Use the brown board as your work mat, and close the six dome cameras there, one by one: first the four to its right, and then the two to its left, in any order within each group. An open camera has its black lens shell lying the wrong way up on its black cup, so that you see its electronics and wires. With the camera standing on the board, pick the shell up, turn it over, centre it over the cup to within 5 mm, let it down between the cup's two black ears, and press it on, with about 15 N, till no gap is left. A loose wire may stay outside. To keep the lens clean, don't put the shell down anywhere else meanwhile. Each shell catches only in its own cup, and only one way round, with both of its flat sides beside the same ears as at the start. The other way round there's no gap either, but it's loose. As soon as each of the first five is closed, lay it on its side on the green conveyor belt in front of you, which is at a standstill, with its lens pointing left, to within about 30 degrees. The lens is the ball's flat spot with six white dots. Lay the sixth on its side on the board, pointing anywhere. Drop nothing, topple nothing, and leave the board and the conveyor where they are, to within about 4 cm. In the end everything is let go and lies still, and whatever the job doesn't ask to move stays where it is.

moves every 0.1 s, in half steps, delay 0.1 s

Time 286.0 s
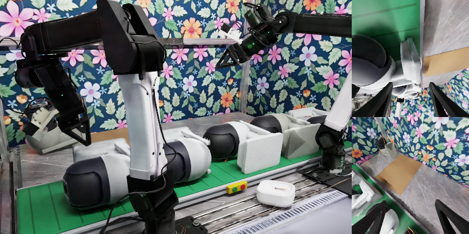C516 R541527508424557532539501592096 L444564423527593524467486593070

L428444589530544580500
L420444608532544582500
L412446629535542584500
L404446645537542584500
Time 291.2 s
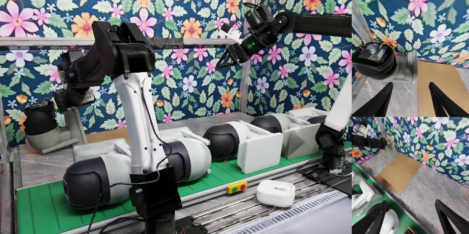C516 R541527508424557532539501592096 L409560493458548577581481556070

L471592567492506497500
L473584569494504497500
L477566562
L480556552
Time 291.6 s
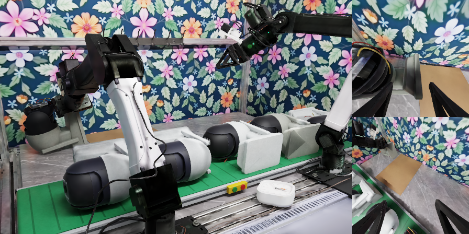C516 R541527508424557532539501592096 L404569503460550577582480555070

L489550529
L493550513494500497500
L497550506492500497500
L497548506492500497500
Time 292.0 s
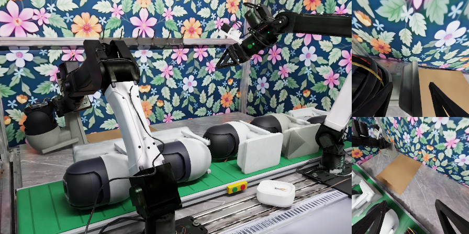C516 R541527508424557532539501592096 L402569508460548578582480554070

L497548506492500497500
L500552504492500497500
L502550502492502497500
L502534500
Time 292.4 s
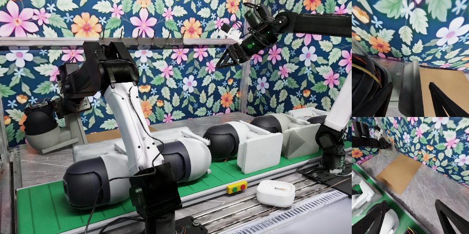C516 R541527508424557532539501592096 L402572508461549578582480554070

L502514500
hold
hold
hold
